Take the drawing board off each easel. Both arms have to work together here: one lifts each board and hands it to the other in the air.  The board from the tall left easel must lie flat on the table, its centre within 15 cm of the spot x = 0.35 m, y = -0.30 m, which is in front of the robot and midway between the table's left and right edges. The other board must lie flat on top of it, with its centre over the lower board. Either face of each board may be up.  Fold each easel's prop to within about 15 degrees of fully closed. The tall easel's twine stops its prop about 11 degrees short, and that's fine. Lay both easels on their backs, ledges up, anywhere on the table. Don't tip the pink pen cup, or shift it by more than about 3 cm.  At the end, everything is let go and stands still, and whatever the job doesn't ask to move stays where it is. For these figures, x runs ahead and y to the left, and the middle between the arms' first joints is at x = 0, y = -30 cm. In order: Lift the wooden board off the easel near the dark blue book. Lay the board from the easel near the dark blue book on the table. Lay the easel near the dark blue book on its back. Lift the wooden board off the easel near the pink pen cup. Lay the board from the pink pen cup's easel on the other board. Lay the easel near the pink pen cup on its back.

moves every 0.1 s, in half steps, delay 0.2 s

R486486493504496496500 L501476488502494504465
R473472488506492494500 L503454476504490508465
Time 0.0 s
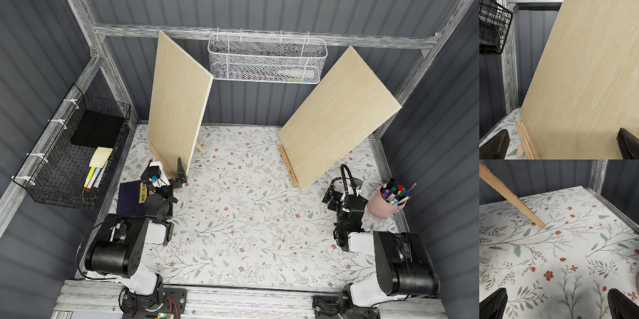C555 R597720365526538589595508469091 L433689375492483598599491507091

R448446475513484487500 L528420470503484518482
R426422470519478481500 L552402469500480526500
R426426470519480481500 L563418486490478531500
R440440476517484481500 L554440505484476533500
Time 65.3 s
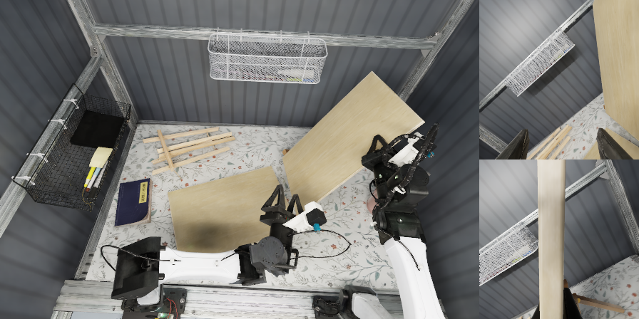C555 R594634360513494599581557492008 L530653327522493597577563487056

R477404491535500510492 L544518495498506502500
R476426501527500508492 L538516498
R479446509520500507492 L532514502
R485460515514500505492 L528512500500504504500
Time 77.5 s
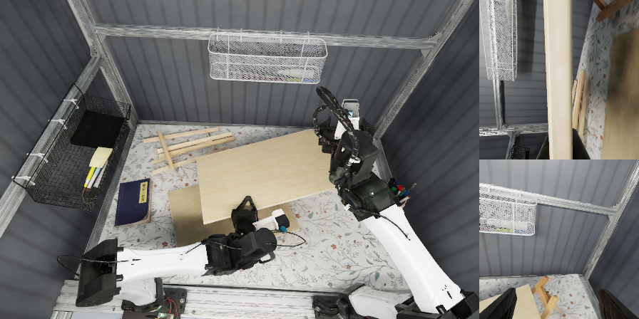C555 R567627369528511595594477475074 L502678332510525596517595473009

R507556522464512466500 L407510490508480505492
R506568526460512462500 L406520496506478506492
R506572528457512461500 L406524506504476504492
R507558520464512466500 L416518507506476502492
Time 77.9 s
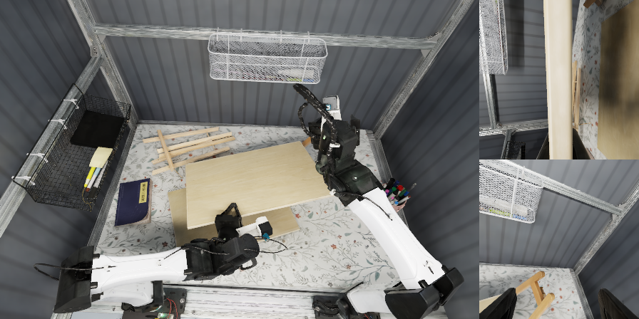C555 R565635376533518593589462476074 L493682329511531594514594467009

R507572522460512464500 L413522513506472502492
R509576521458512463500 L417524519506470500492
R511566517462510466500 L425518521510470497492
R511576517460510464500 L429528518512472497492
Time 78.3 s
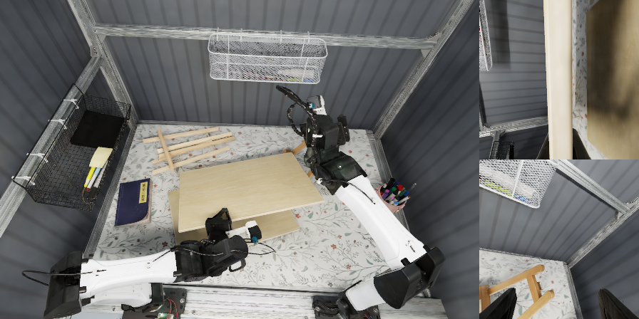C555 R562643383539524589582447479074 L486690328511539591514590459009

R513582515458512463500 L437534518514472499492
R515572513462512466500 L445528517516474497492
R515580513460510464500 L453526519518474499492
R517584511458510463500 L459524521522474497492
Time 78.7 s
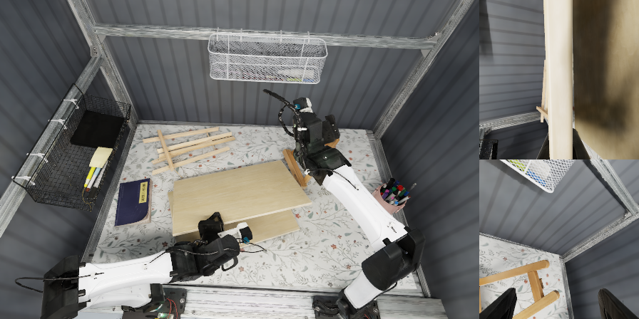C555 R561654390544530585575435485074 L479700328508546589512588454009

R518574507462510464500 L463514522524474497492
R520580507460510462500 L461518520524474503492
R524578505460510462500 L457524517521474509492
R524572503462510464500 L453530513519474515492
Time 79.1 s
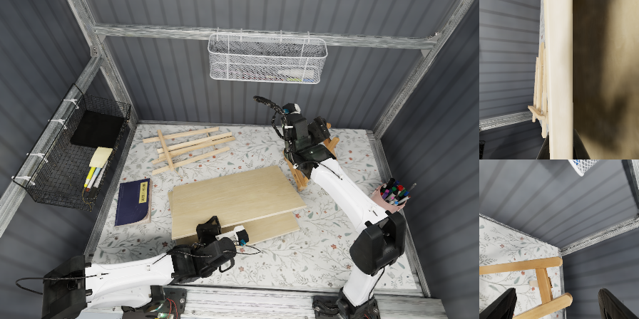C555 R559666394549535580566425493074 L478706329509545589516587454009

R526552494468510472500 L455522511517476513492
R527542488470510474500 L454518509517478511492
R529534488472510476500 L456514509515478511492
R529536488472510476500 L456514507513478511492
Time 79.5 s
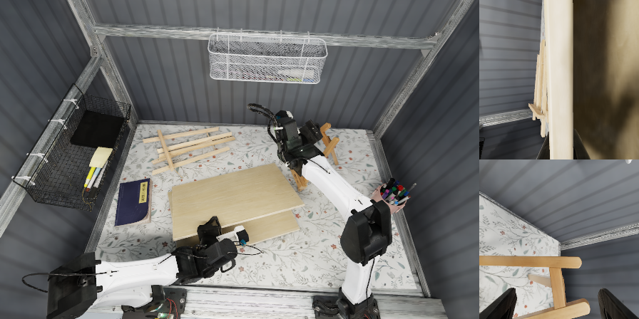C555 R559675397553538576558419500074 L478709330506543590515589457009

R529540488472510476500 L458514507513478511492
R529538484473510478500 L456514507513480509492
R529532484475508478500 L456514507513480509492
R529526484477508479500 L456514505513480509492
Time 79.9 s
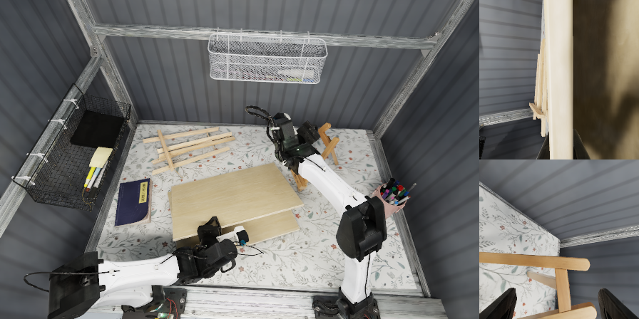C555 R559679399555539574554416504074 L478710330505542591515589458009

R529526484477508479500 L458512505511480509492
R527530484477510479500 L458514505511480509492
R527524484477508481500 L458514505511480509492
R529518482479508483500 L458514505511480509492
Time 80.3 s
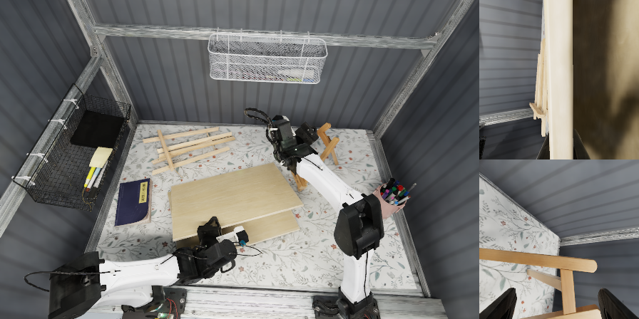C555 R559682399557540572551414507074 L477710330505541591515590458009

R529510480481508485500 L458514505511480509492
R527508478483508485500 L458514505511480509492
R527508478483508485500 L460510504511480509492
R527510478483508485500 L464504504508484507492
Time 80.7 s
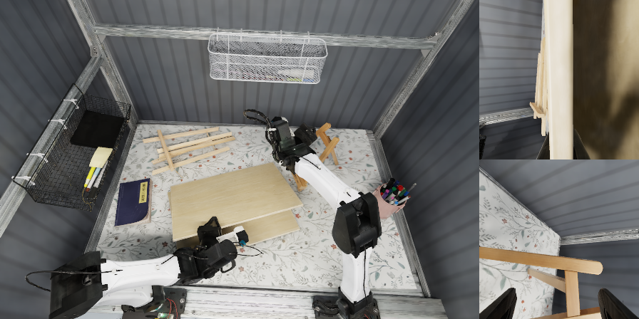C555 R559683400557540572550414508074 L477711330503541591514590459009

R525512480483508487500 L472500504506488506492
R521514483483506489500 L478498503506490506492
R517518485483504491500 L484496503504492506492
R513518485488502493500 L488494503504494506492
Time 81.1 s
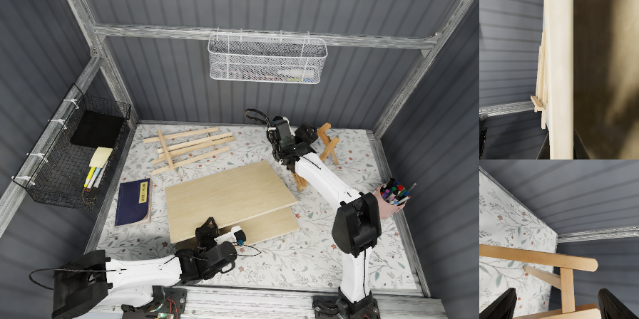C555 R560682399560539570547412508074 L474712330499539592516591462009

R507514490492502496500 L492492502504496504492
R504508492 L494492502
R502506496 L496492502
R500504498 L498492502
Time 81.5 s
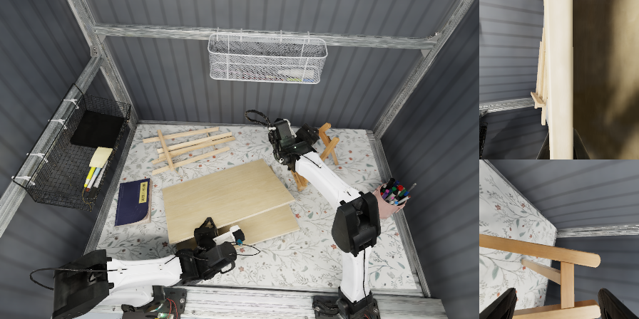C555 R562684397562541567545412512074 L473713330497538592516591463009

L498492502
L498492502
L496522492503504514492
L493550482501506522492
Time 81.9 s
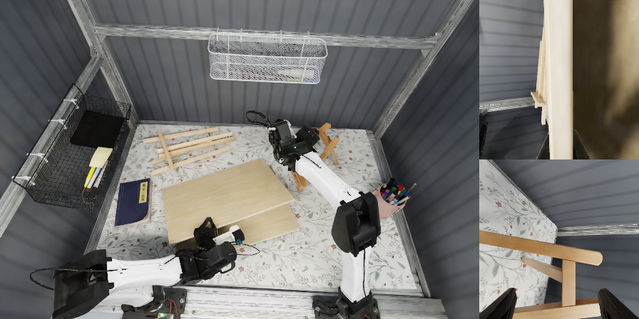C555 R562684397562541566545412512074 L473713330496538592516591463009

L490576475500510530492
L493566476498510528492
L486582471478512529514
L482600463458514533514
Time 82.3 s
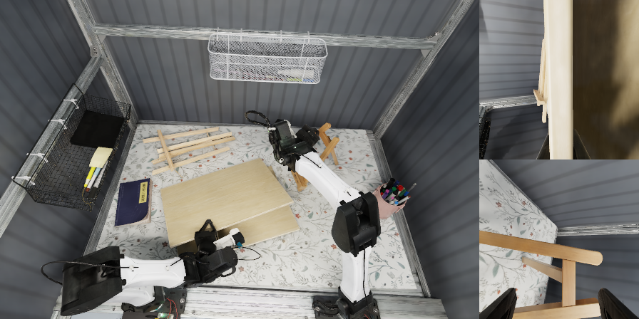C555 R562684397562541566545412512074 L472717329494532595514594469009

L482600461456514533512
L492594460453512519514
L502588462454510509514
L513562455452508503518
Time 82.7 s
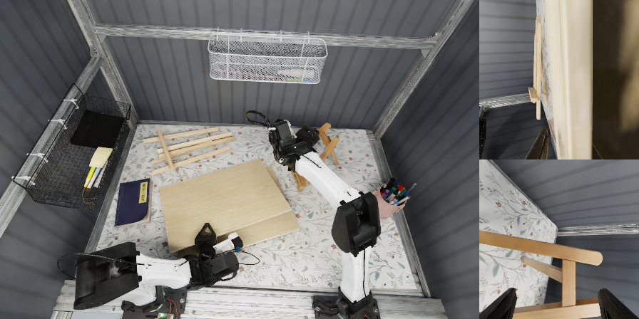C555 R562684397562541566545412512074 L470724327491537592511592464028

L521540445450508501510
L526526432444508501513
L521522421440506500508
L509534411434504506511
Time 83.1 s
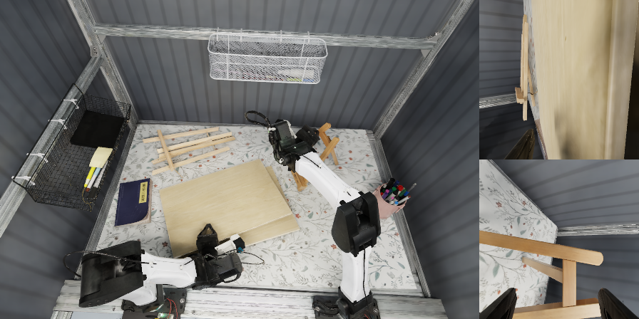C555 R562684397562541567545412512074 L475724324494547588519587455049

L496544404431502510506
L490546406437502516500
L486542409445504519500
R500500500498498500472 L482524429457506523500
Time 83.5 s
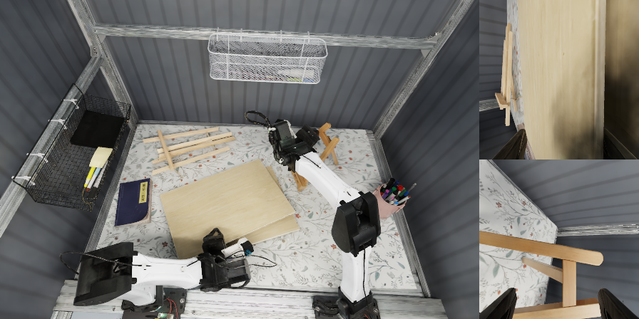C555 R562684397562541567545412512074 L481723317500562578527575440060

R500500500498498500472 L471518448464506526500
R500500500500498500485 L459518458468508532500
L459520460470510532500
R500486500 L470510462467506524500
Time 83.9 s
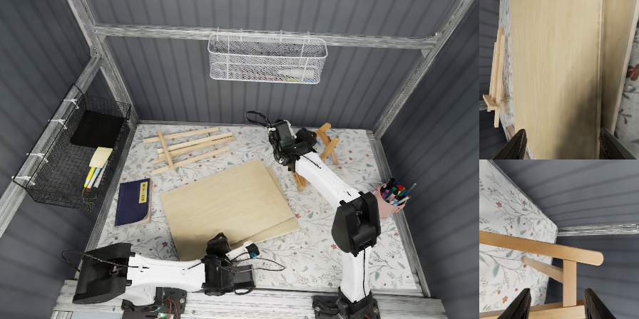C555 R562684397562541567545412512047 L485718313503565576532572438060

R500468500 L482502463465502516500
R500468500 L480512463465504518500
R500470500 L471528460465506524500
R500476500 L459546458466508530500
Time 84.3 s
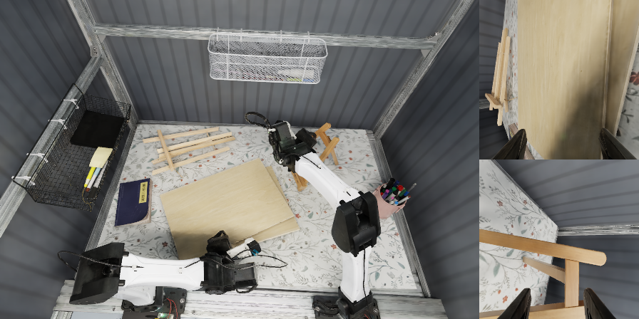C555 R562684397562541567545411513047 L488712314505565576538569439060

R500480500 L459548458466510532500
R500480500 L461548460468510530500
R500480500 L463548460468510530500
R500484500 L466544462470510528500
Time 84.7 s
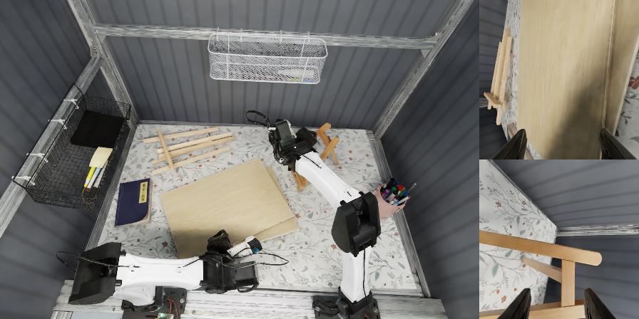C555 R562683397562541567545411513047 L487712313504566575538569438060

R500488498 L470540466472510526500
R500492498 L474534472477508521500
R502494498 L481528477481506517500
R500494500 L487522483487504511500
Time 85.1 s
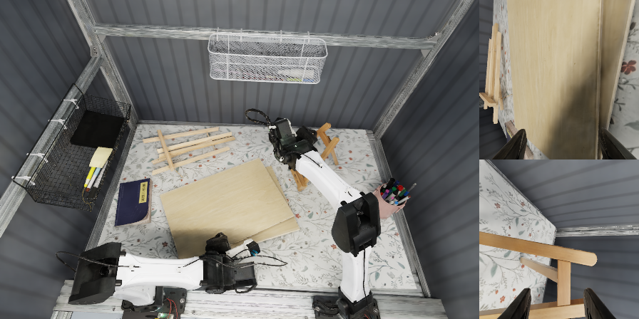C555 R562682397562541567545412513047 L485715311501571570531566432060

R500494500 L491516489490502507500
R500494500 L496508494
R502494500 L498506498
R502496500
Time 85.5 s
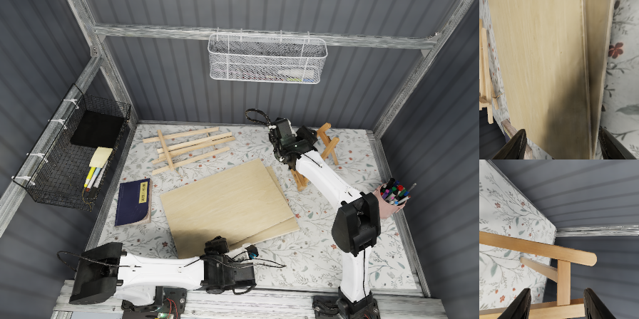C555 R562682397562541567545412513047 L483717309499576565527563427060

R500496500
R500496500
R502496500
R502496500
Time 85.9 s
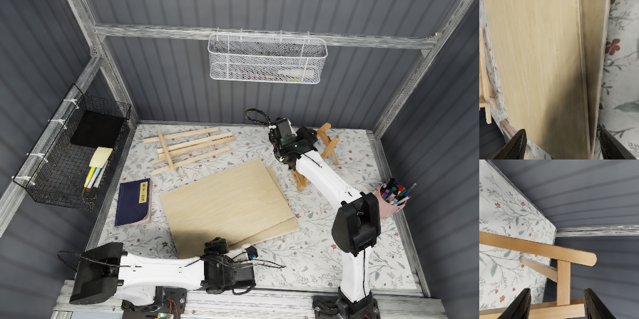C555 R562682397562541567545412513047 L483718309498576565526563427060

R500496500
hold
hold
hold
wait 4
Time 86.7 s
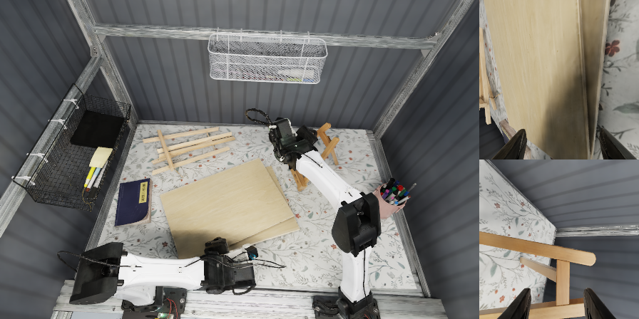C555 R562681397562541567545412513047 L483718309499576565527563427060

R525508486502500498500
R552516473506498496500
R556520470506498494500
R552522505506498496500
R541526544506498500500
R535540554
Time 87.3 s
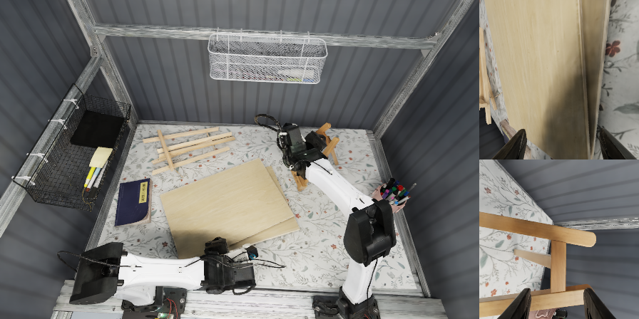C555 R571682392563538567543410511047 L483718309498576565527563427060

R535554552
R514560539492494496460
R498558526492494496460
R493552516490496497474
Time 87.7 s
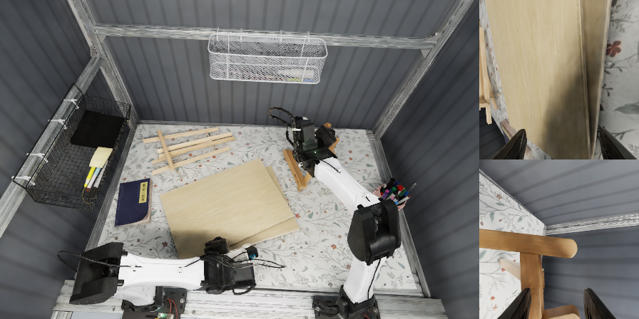C555 R578681399563536569545411506027 L483718309498576565527563427060

R495550510492496496495
R496552508490498497500
R496552508490498497500
R498548506490498497500
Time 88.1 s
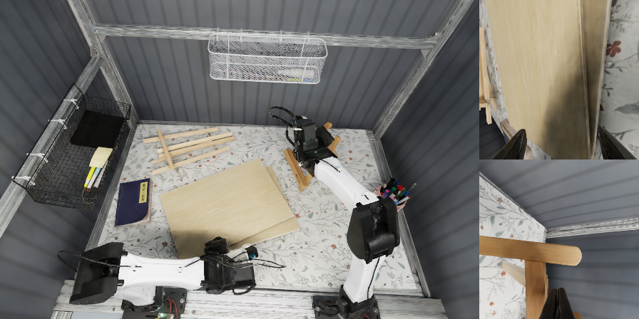C555 R577681400562535570544411506000 L483718309498576565527563427060

R500500502492500498500
R504464498490498501500
R528464492491502517500
R551466485496504534500
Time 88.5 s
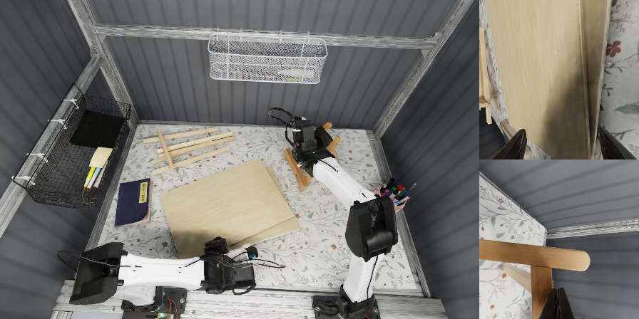C555 R577683401562537569543410509000 L483718309498576565527563427060

R569474478499510548500
R568474470501512554500
R560458466506512558500
R556454462508512560500
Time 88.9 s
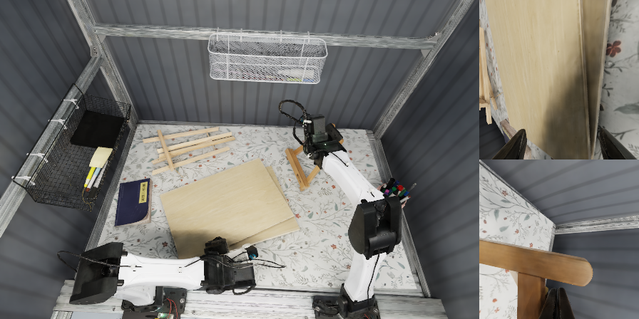C555 R587684401557550565558419511000 L483718309498576565527563427060

R550456461508514562500
R546462459506514562500
R535470458504516560500
R529478458502516560500
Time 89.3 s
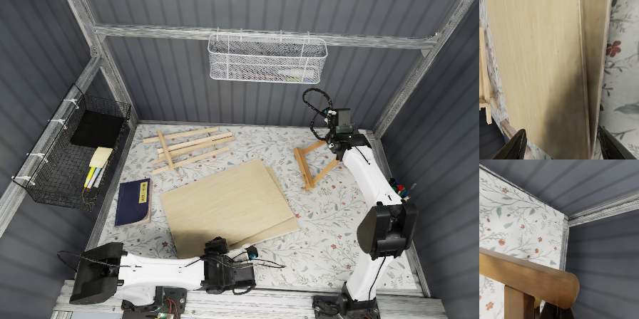C555 R597682398546564561579438505000 L483718309498576565527563427060

R526484460502518558500
R524490464500518558500
R522500471498518558500
R521512477496518558500
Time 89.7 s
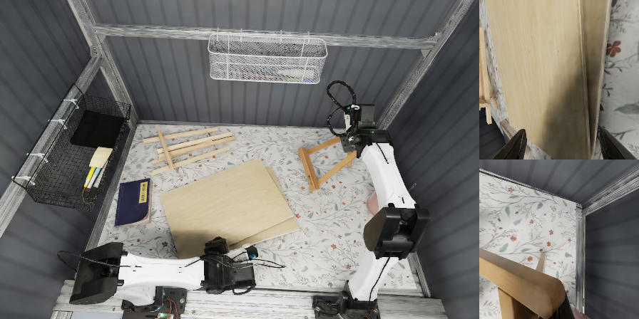C555 R604682394532575557593462498000 L483718309498576565527563427060

R513528487494518559500
R507542492490518559500
R504552494489516557500
R502554494489516553500
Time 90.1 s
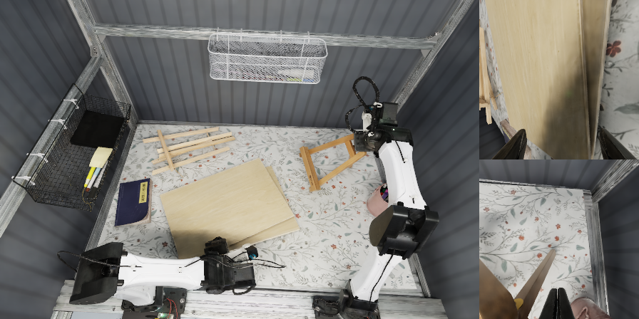C555 R611685393518582554598487487000 L483718309498576565527563427060

R495564490492510537500
R488570493495506520500
R485578491496502508500
R491608483488504501500
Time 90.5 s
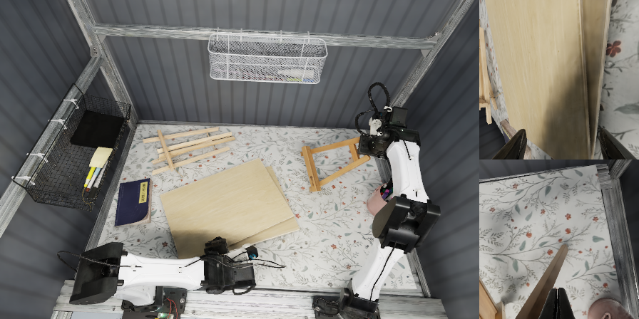C555 R613692394504584554598506482000 L483718309498576565527563427060

R495636476480504499500
R496652470470506500500
R498652462462506502500
R499652454454506503500
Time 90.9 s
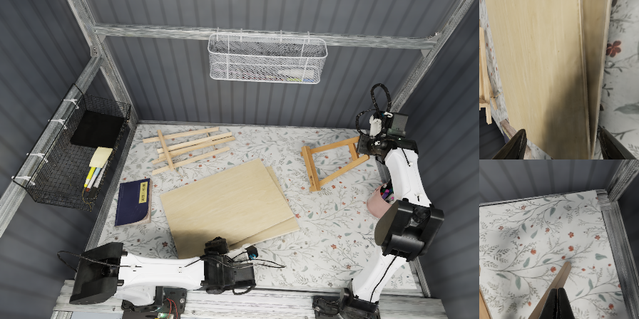C555 R613691398506574567599507484000 L483718309498576565527563427060

R501656444448508503500
R498658438444508503500
R498658436442508506500
R498660434442508506500
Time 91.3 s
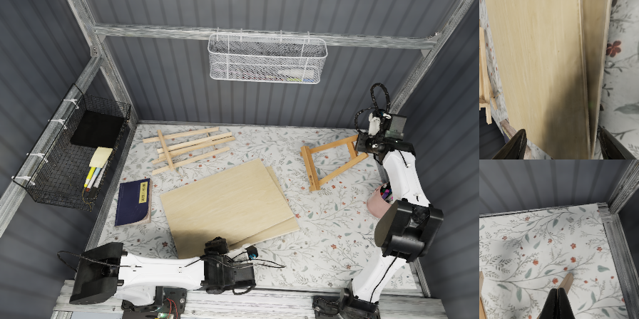C555 R612690401506570571599507486000 L483718309498576565527563427060

R498662432440508506500
R498662430440508506500
R498662432440508506500
R498664430440508506500
R498662430440508506500
R498662430440508506500
R498660432440508506500
R500500500500500500500
R500500500
R500512496
R500512496
R502510496
R502506498
R502502500
R502498502
R500492502
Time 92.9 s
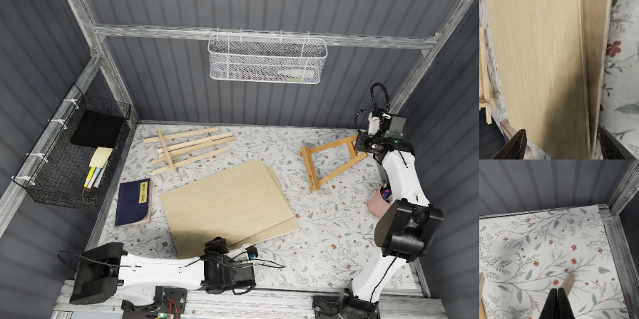C555 R612690401505570571599507486000 L483718309498576565527563427060

R502486500
R502478502
R502470502
R500454502
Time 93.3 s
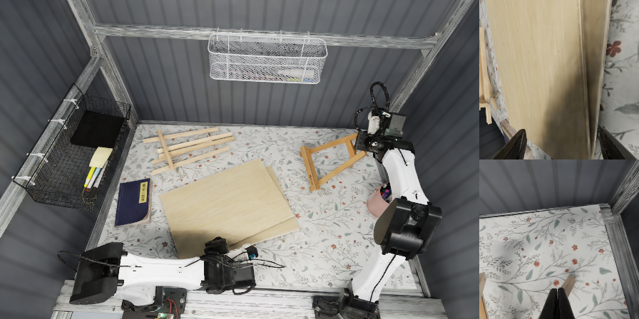C555 R612690402504572570599508486000 L483718309498576565527563427060

R498442498
R496428494
R491422487
R483414481
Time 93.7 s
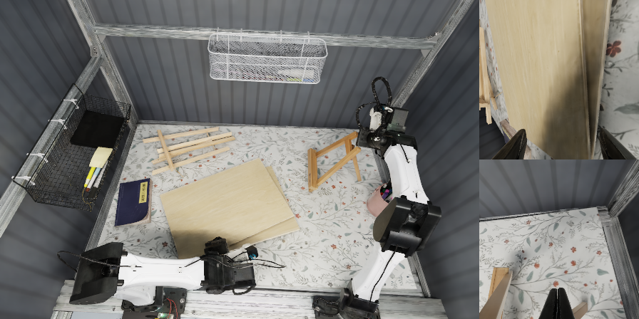C555 R612684403505571570599507486000 L483718309498576565527563427060

R476410475
R481436477
R481466481
R483494485494500502500
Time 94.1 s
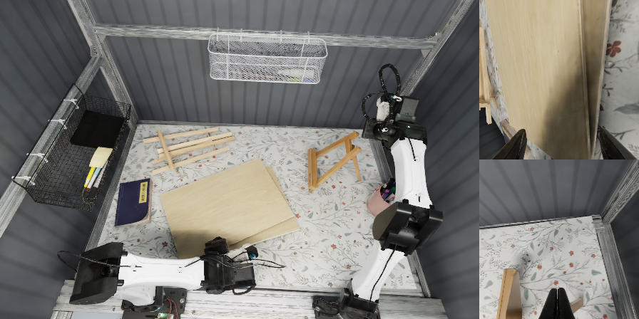C555 R612671402506570572599506485000 L483718309498576565527563427060

R485498491
R488492495
R488488497
R490488499
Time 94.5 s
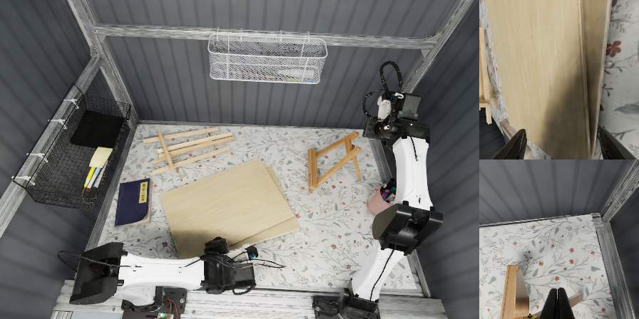C555 R611672400506572569599506485000 L483718309498576565527563427060

R494486498
R498486500
R500486500
R500488500
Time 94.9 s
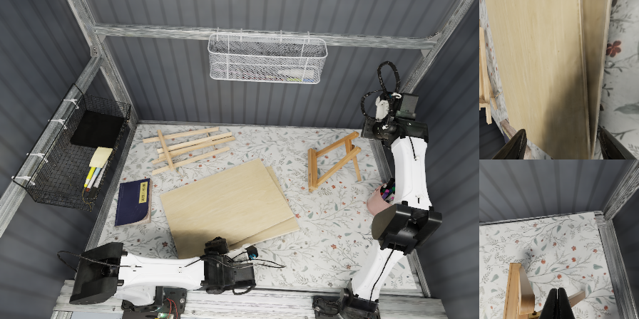C555 R610672400505572569599507485000 L483718309498576565527563427060

R500490500
R500494500
R500494500
R500494500
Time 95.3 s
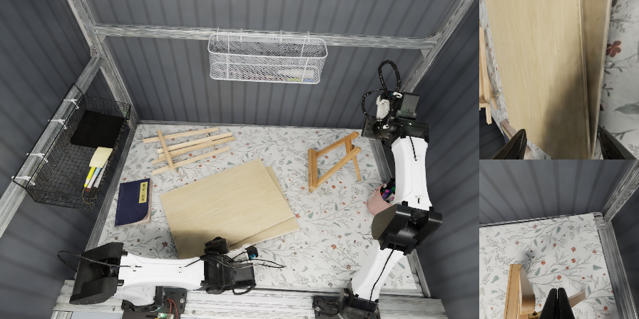C555 R610671400506572569599507485000 L483718309498576565527563427060

R500496500
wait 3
R480496499500498492540
R458496501501496484540
R432498500502494472532
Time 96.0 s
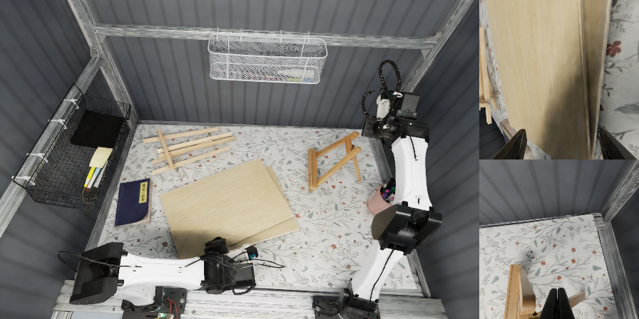C555 R610671400506572569599506485014 L483718309498576565527563427060

R420498497502494464507
R438492498506496464500
R450500501506500460500
R458516503503502458500
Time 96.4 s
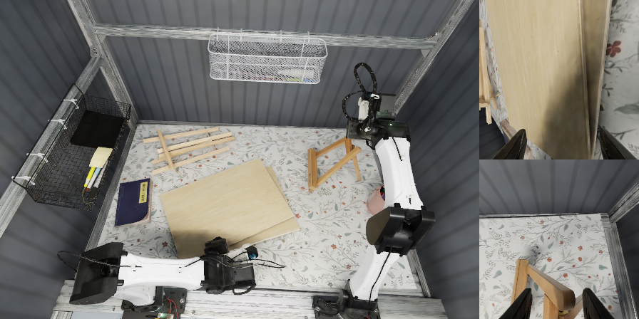C555 R594672401511572569599494491045 L483718309498576565527563427060

R472520502502504462500
R472534504500502460500
R480546503499504458500
R490542503500506462500
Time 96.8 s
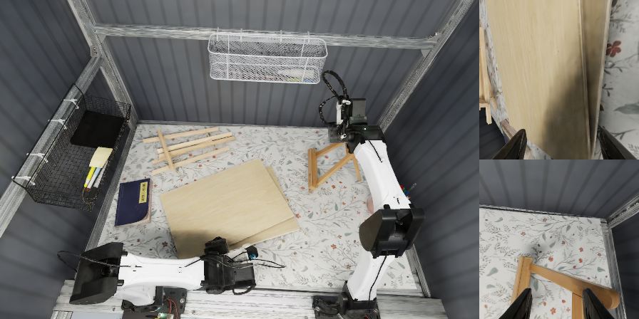C555 R585677401521570568597476494045 L483718309498576565527563427060

R488548501500506460500
R488552503499506458500
R494556502498506462500
R486564501496506460500
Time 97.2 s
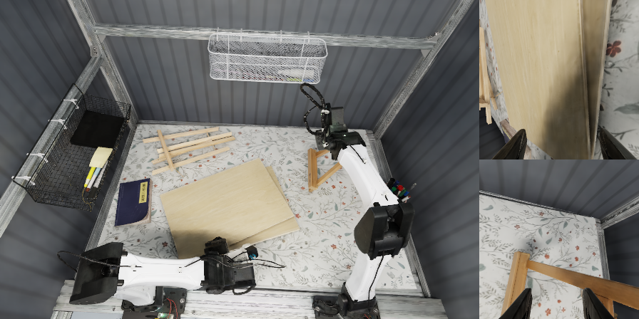C555 R580686400534566567591459495045 L483718309498576565527563427060

R482574503495506456500
R484574501494506460500
R476580495493504458500
R473576492495504458500
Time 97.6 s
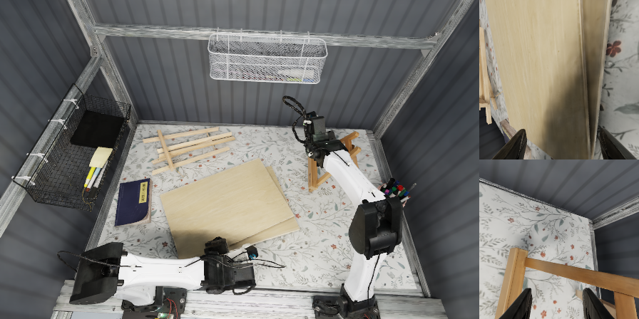C555 R575694400545561566582443496045 L483718309498576565527563427060

R477566491498504460500
R475572486497504458500
R481574481497506458500
R485572479498506460500
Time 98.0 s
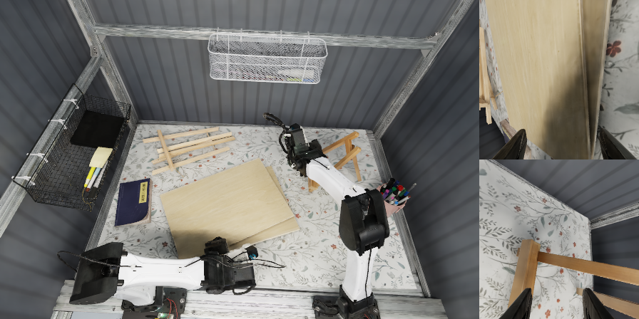C555 R568704398554554565572430498045 L483718309498576565527563427060

R493554484498506470500
R501544484500506472500
R505538484501508476500
R505542482499508476500
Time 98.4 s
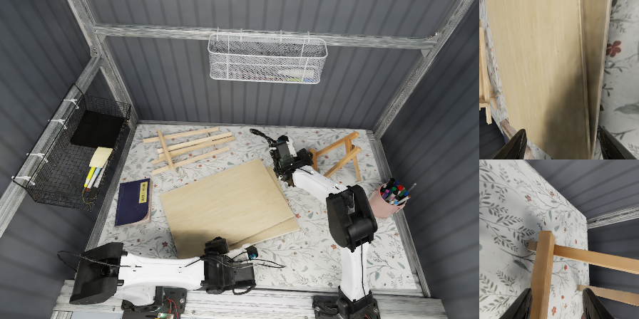C555 R564712396560546565561421499045 L483718309498576565527563427060

R503546480495506476500
R505544480495504478500
R507540482495504480500
R507536484495504482500
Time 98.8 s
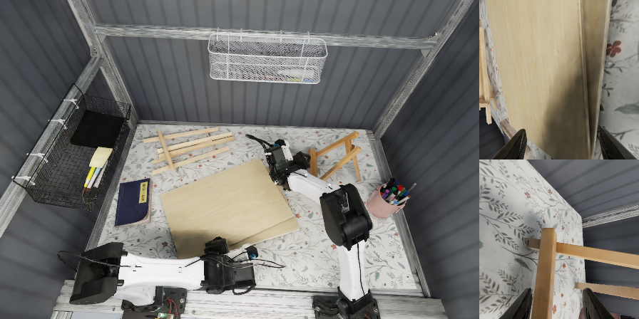C555 R563715395564541565555417498045 L483718309498576565527563427060

R507536484495504482500
R505540482493504482500
R507538482493504484500
R509532483493504486500
